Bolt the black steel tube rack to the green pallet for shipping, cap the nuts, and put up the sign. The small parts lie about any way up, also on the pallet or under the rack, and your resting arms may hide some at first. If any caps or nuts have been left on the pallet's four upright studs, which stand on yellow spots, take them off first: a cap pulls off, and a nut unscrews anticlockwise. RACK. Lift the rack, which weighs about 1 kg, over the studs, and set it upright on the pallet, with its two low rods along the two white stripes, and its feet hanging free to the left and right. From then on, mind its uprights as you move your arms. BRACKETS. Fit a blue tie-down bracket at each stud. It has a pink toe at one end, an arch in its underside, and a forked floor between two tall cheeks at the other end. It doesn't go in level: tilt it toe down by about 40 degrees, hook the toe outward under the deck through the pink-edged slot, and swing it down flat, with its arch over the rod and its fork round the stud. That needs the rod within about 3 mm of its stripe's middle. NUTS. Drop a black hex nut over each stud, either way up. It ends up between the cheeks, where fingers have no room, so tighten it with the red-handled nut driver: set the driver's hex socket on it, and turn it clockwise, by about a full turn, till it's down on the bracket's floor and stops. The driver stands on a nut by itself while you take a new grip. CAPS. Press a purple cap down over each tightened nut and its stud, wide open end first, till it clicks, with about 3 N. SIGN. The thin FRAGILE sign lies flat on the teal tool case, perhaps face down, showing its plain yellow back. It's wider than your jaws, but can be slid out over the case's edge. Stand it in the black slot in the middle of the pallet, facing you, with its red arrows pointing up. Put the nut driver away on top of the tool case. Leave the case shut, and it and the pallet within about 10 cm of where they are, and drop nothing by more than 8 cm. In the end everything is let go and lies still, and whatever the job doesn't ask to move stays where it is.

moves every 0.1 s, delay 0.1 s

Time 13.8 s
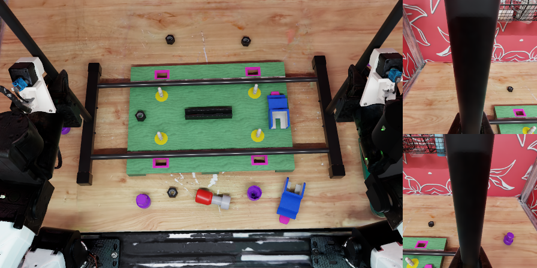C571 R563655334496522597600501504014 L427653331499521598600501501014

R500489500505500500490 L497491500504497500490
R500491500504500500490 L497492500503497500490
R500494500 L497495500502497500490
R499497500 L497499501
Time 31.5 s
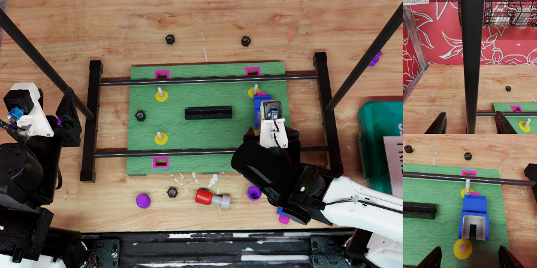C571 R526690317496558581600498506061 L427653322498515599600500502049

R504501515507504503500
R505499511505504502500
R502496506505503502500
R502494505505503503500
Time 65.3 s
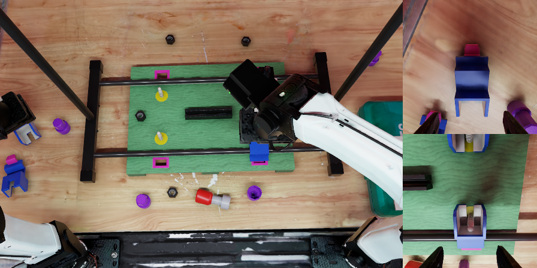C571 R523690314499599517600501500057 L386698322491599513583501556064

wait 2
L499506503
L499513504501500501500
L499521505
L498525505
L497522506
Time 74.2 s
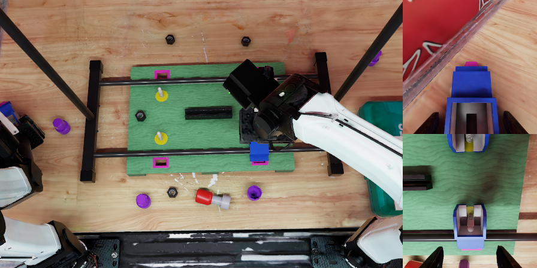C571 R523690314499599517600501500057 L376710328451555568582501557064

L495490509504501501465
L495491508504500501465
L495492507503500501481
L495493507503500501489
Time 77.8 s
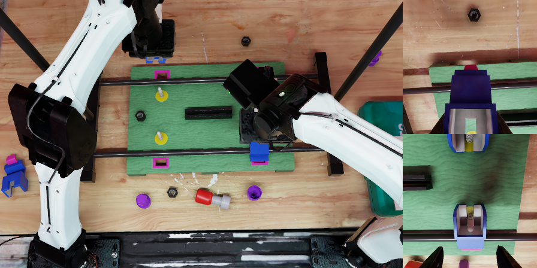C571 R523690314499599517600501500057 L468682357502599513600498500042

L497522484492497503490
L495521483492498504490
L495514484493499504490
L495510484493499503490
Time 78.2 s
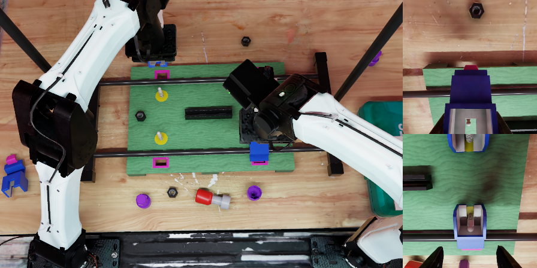C571 R523690314499599517600501500057 L468686357502599511600498502042

L495506484493499503490
L495506483493499504490
L494506482493499504490
L494506482493499504490
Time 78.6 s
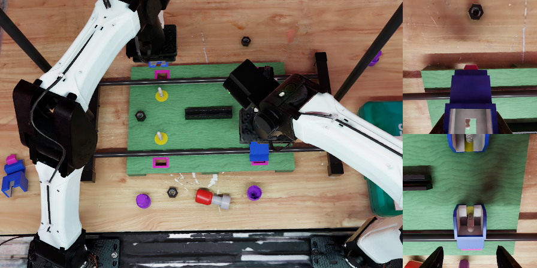C571 R523690314499599517600501500057 L468687357502599512600498502042

L495505484493500503490
L496502487495500502490
L497500491497500502490
L499499494
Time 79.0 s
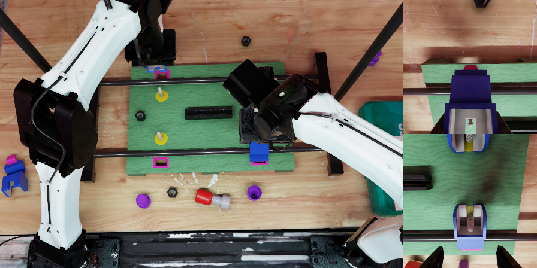C571 R523690314499599517600501500057 L467689354500600507600500503042

L499498497
L500497499
L501497500
L501497500
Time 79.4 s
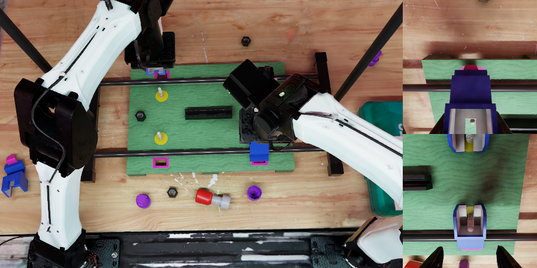C571 R523690314499599517600501500057 L467689353499600505600501503042

L501497501
L500497501
L499497501
L499497501
L500497498
L500496494499500500490
L500496491
L501497490
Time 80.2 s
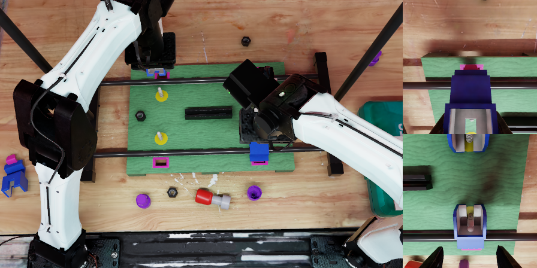C571 R523690314499599517600501500057 L467688352499600505600500503042

L501499491
L501499495
L501500498
hold
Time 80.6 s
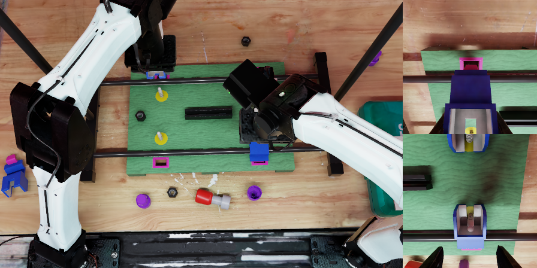C571 R523690314499599517600501500057 L467687350499600505600501502042

hold
L501503499
L501505500
L501507501
L502508502
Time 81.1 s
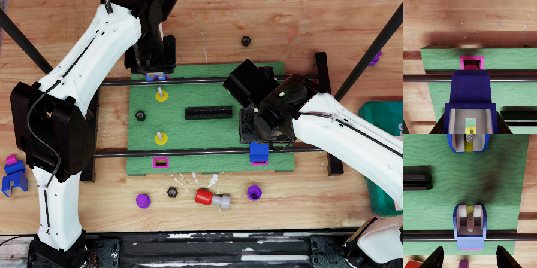C571 R523690314499599517600501500057 L467688349499600504600501503042

L502508503
L502507503
L502504504
L502502504
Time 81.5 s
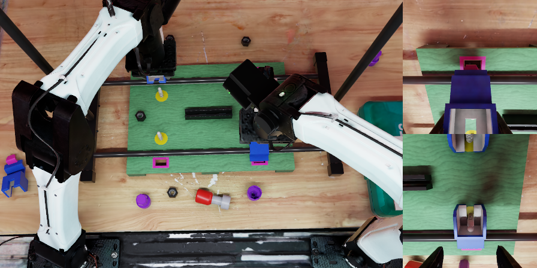C571 R523690314499599517600501500057 L467691349499600503600501502042

L502502505
L502503507
L502506509
L502507510
L502509510
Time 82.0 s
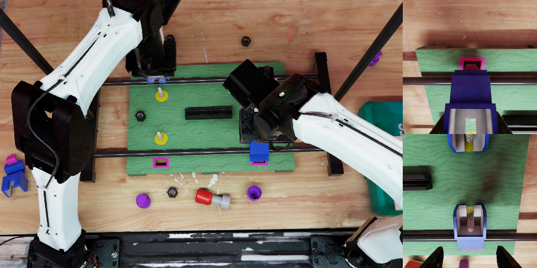C571 R523690314499599517600501500057 L467691349499600504600501502042

L502512509
L502512508
L502512507
L501512505
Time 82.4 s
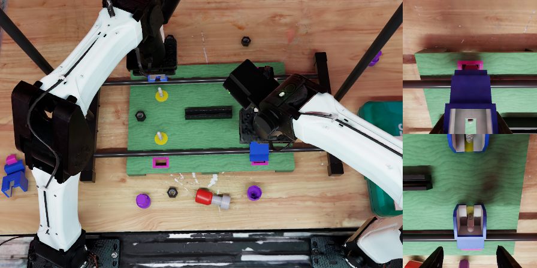C571 R523690314499599517600501500057 L468691351500600506600500502042

L500512504
L500512504
L500512504
L500511504
L500511503
L500509502
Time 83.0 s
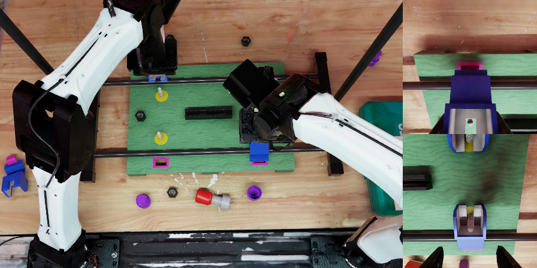C571 R523690314499599517600501500057 L468693351499600505600501502042

L500505502
hold
hold
L504499509509500498490
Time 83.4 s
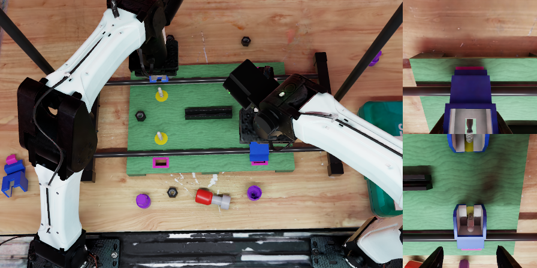C571 R523690314499599517600501500057 L468694351499600505600501503042

L508498517520500496490
L508499514527499497490
L508499513532498498490
L507499513533497499490
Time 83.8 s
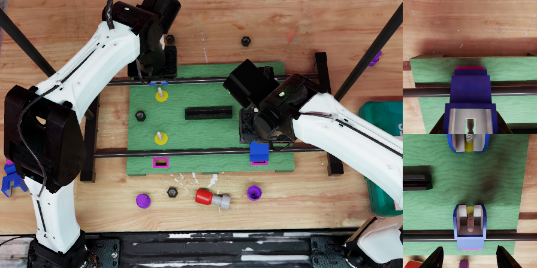C571 R523690314499599517600501500057 L467695350500598519600499501042

L507498513534496498490
L507497513534496497490
L507496513534496497490
L507495513534496496490
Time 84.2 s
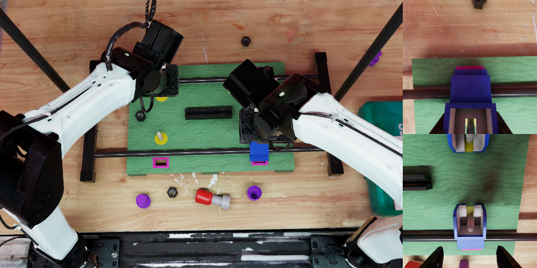C571 R523690314499599517600501500057 L468698347499589545600501501042

L507493512533495495490
L507493511533496494490
L507493510532496494490
L503501503525498497490
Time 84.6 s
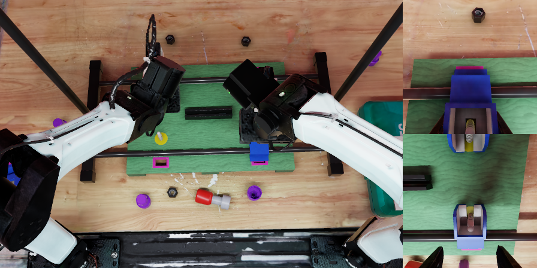C571 R523690314499599517600501500057 L468702346498576565600501502042

L500509496517499500490
L500505497511499500490
L499503498506499501490
L498503499
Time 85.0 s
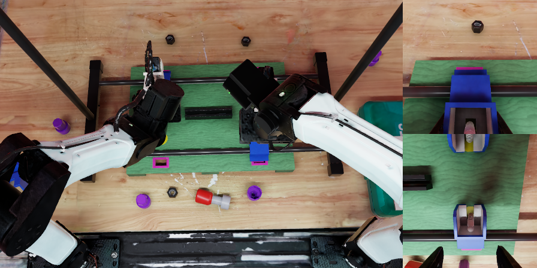C571 R523690314499599517600501500057 L468703346499564577600500502042

L498504499
L498503499
L498503499
L498503498
L498504498
L498503499
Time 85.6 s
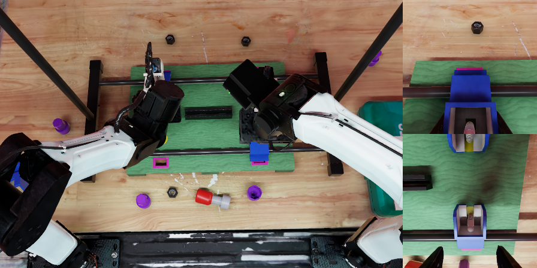C571 R523690314499599517600501500057 L468703346498563577600500502042

L498503499
L498503499
L498503499500498500516
L498503499500498500516
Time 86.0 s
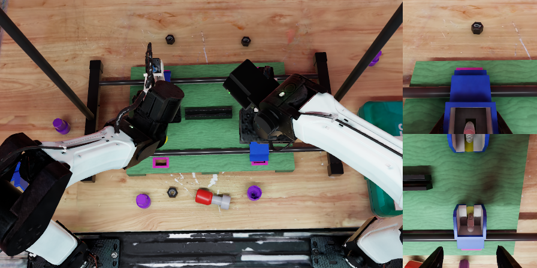C571 R523690314499599517600501500057 L468703346498563578600501502044

L498503499500498500513
hold
L498500498
L499500498
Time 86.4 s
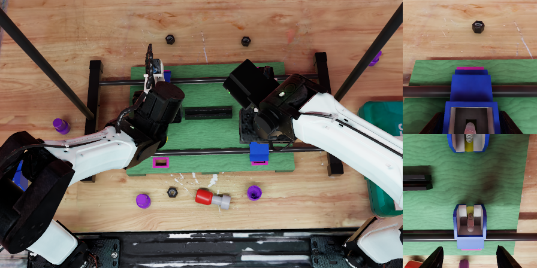C571 R523690314499599517600501500057 L467704346497563578600500503057

L497497491498499502500
L495493484497500504500
L493484474495500504500
L492474467495501504500
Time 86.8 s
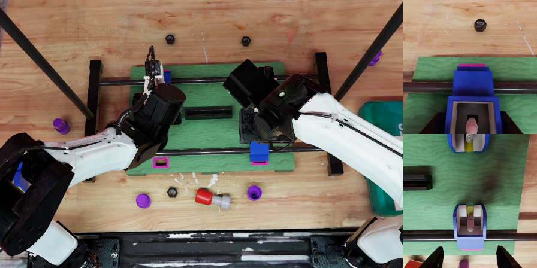C571 R523690314499599517600501500057 L467704342495565576600503504057

L489467464495501505500
L486466464494501506500
L470474456489504510508
L457481449485507513508
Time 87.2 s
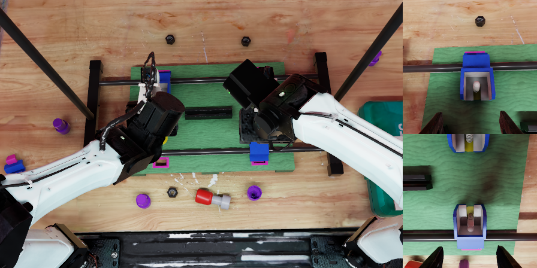C571 R523690314499599517600501500057 L465695333495567574600506501058

L446484442482509513505
L440490437479511514500
L433495434476510513500
L431498430475510513500
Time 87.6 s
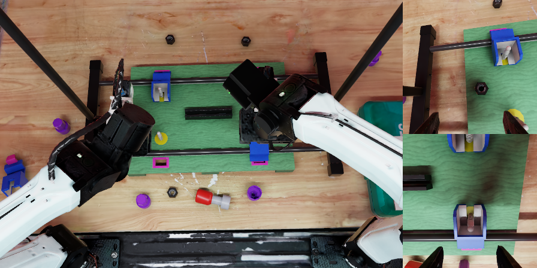C571 R523690314499599517600501500057 L450687318492574566599514496064

L429499431473503511500
L429500432471498510500
L431500440465490508500
L436492449462485505500
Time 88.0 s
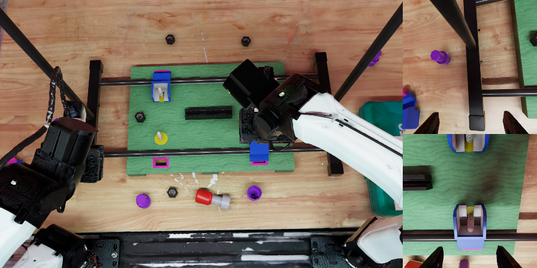C571 R523690314499599517600501500057 L422685299478587544597524502064

L446491464459484499500
L454495473456484494500
L459499482457486486500
L461500488459486480500
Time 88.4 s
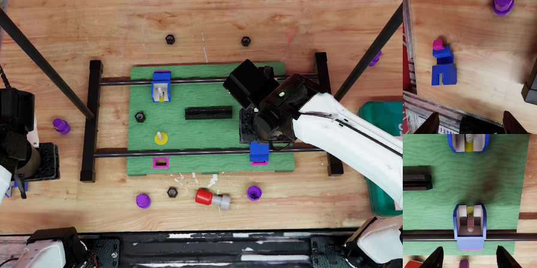C571 R523690314499599517600501500057 L403685292474596494595527517064

L459503494468487474500
L458505499475487470500
L470513497484490474500
L483517495490494478500
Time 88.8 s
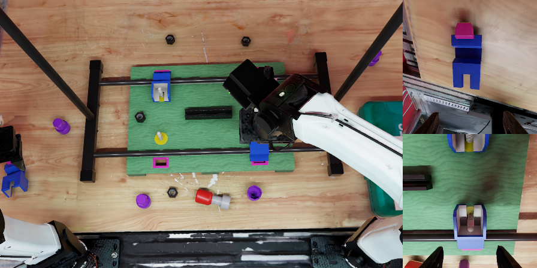C571 R523690314499599517600501500057 L384691293500592461594513531064

L501516491495499484500
L507513493499500489500
L508506496501500493500
L508502496501500494500
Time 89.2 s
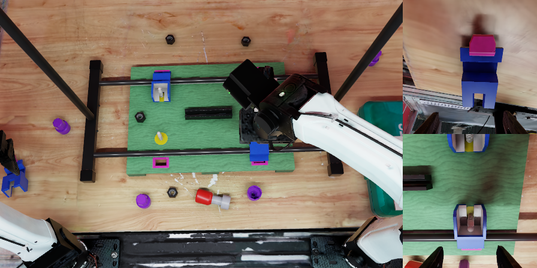C571 R523690314499599517600501500057 L383697291509590456595506532064

L506498498501500495500
L506496498501500494500
L507496497500500494500
L507496496500500494500
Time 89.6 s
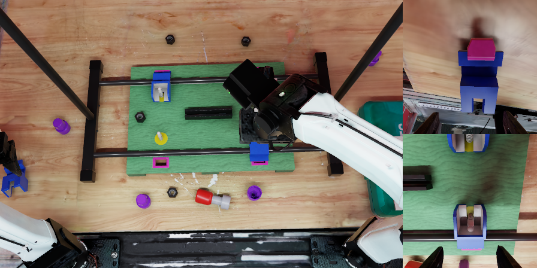C571 R523690314499599517600501500057 L383698292510590457595505532064

L506495496499500495500
L505495496499500496500
L504496497
L503496498
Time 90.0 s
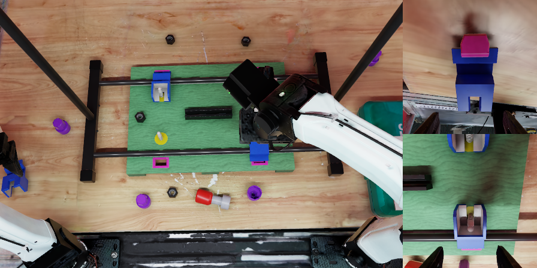C571 R523690314499599517600501500057 L384698291513590457595501532064

L501497500
L499498501
L499498502
L498499502
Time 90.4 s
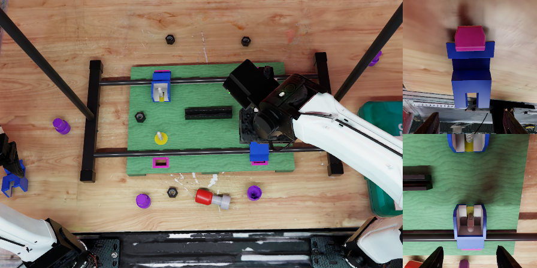C571 R523690314499599517600501500057 L385697290514589456595500532064

L498499502
L498499502
L499499501
L499500501
hold
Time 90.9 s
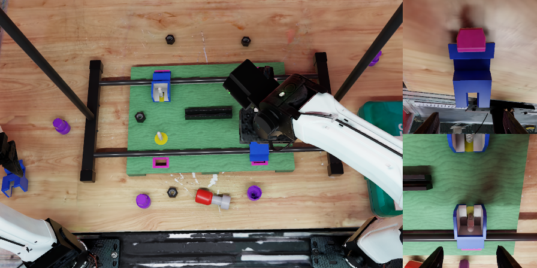C571 R523690314499599517600501500057 L385697291514589457595500532064

hold
L499508501501499501500
L499517501502498502500
L500525500501498501500
L501531497
L501529497
L501528496499498500500
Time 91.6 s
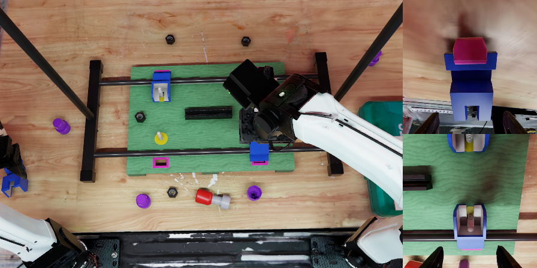C571 R523690314499599517600501500057 L385703290514589458595500532064

L500520498
L500515499
L500511499500498500465
L501509498499498500465
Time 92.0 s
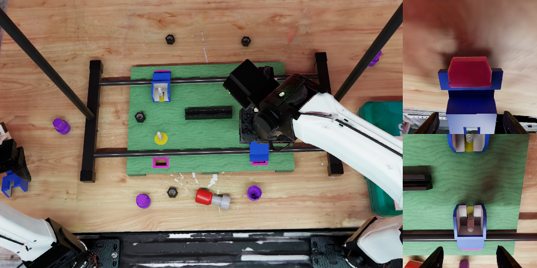C571 R523690314499599517600501500057 L385706290514590458595501532057

L501508497499498500480
L501508497499498500489
L501508497499498500489
L501509497499498500489
L501508497
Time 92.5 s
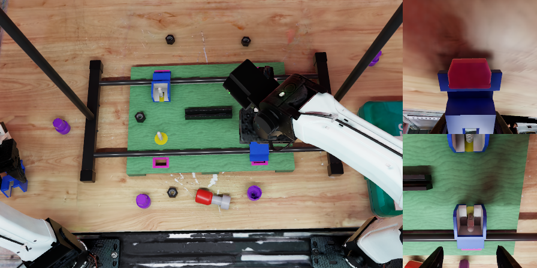C571 R523690314499599517600501500057 L385706290514590458594500533042

L502508497
L503499496
L504489495498499499490
L503480502502499500490
L502472509507499502490
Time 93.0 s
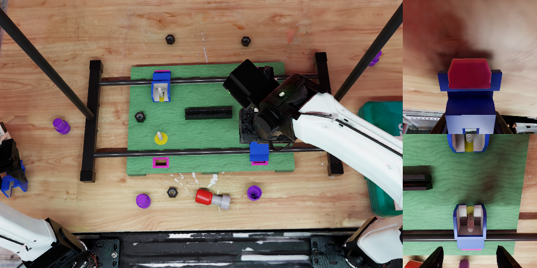C571 R523690314499599517600501500057 L385706290515590458594500533042

L499473541525500507490
L496476570542500513490
L500479595556503513490
L504482611563506513490
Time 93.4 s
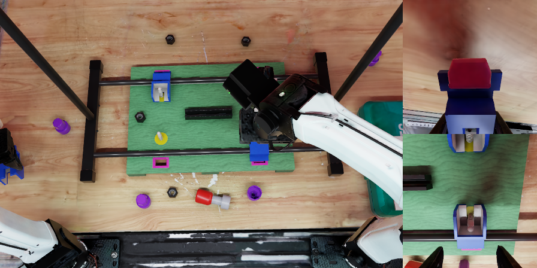C571 R523690314499599517600501500057 L385699303505599486594500533042

L509483612563510509490
L509480612563512508490
L510472610562514507490
L511464609562515507490
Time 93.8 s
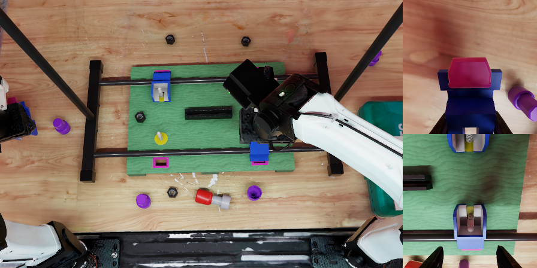C571 R523690314499599517600501500057 L389701324501596529597492524042

L513455606562517508490
L516450602562519508490
L518452593559520508490
L521453585557520508490
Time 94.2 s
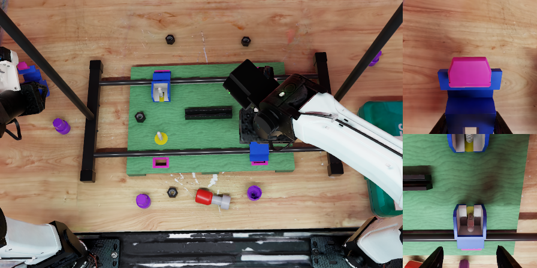C571 R523690314499599517600501500057 L393700348504573568599488506042

L523453575555519510490
L524451568554519511490
L523463554547516510490
L521475542539514508490
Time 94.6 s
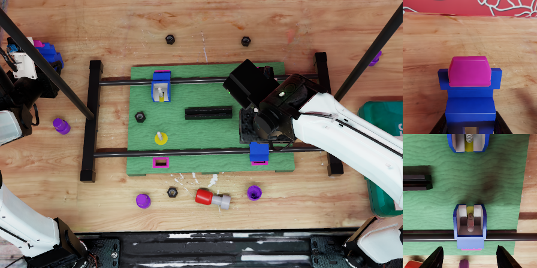C571 R523690314499599517600501500057 L399703368515542589599493486042

L515485528528510506490
L510489520520507504490
L507493513513505503490
L507499510509504502490
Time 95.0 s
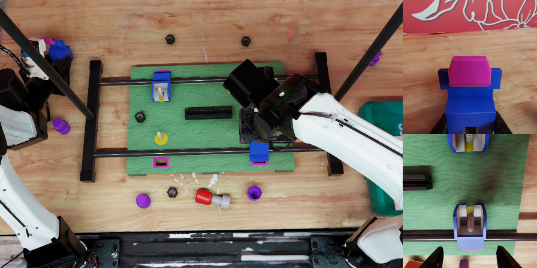C571 R523690314499599517600501500057 L401707373520529594598498480042

L507499507507503501490
L507498506505503501490
L507498505503502501490
L507498504502502500490
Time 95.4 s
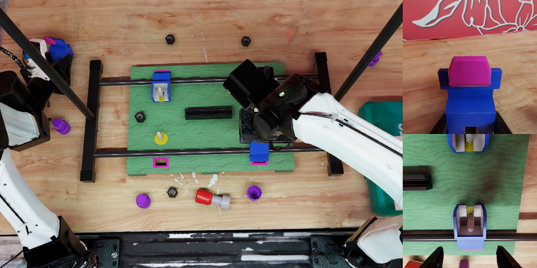C571 R523690314499599517600501500057 L401707373520526595598500479042

L506498504502502500490
L506498504502502500490
L506498504502502500490
L505498503
L504498502
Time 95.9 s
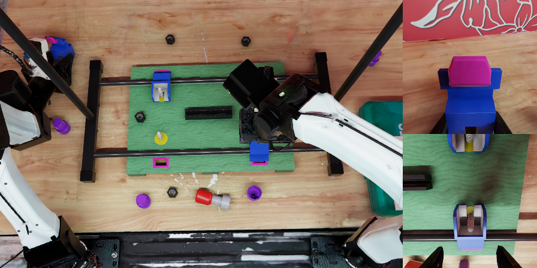C571 R523690314499599517600501500057 L402707374521525595598500478042

L502498501
L501498500
hold
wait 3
L500499500501501501520
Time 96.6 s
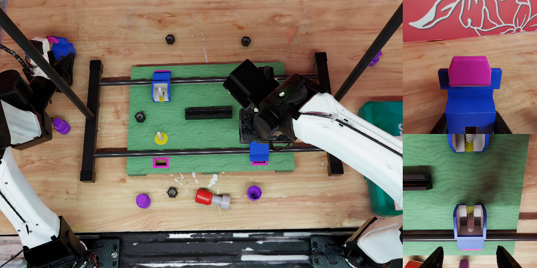C571 R523690314499599517600501500057 L403707374521524595598500478042

L500498500501501501520
L500499500501500501515
L498497501
L498498501
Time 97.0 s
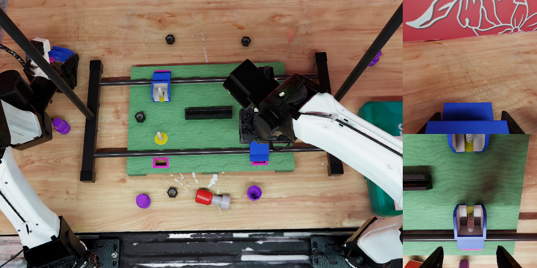C571 R523690314499599517600501500057 L404707374523524594597500476060

L498498501
L496493493
L495489486
L492481473500500500500
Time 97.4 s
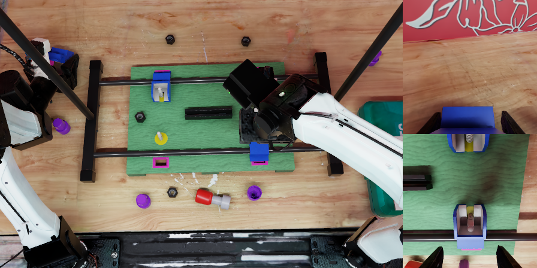C571 R523690314499599517600501500057 L404708374523525594597499476060

L490470466
L486466461500500500500
L488473459497500500500
L494487462488500497500
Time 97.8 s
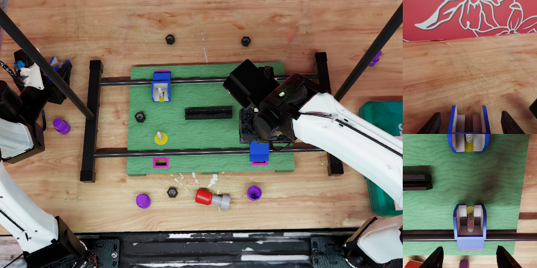C571 R523690314499599517600501500057 L400700362522525594598498478060

L498498467481500495500
L501500478474498496505
L503503484468496498505
L502498490465495502500
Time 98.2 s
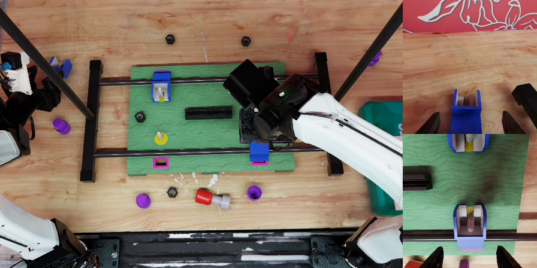C571 R523690314499599517600501500057 L400696357522537590598492479063

L503495491463495505500
L504494485460496508500
L502495478457496511500
L504491474455499514500
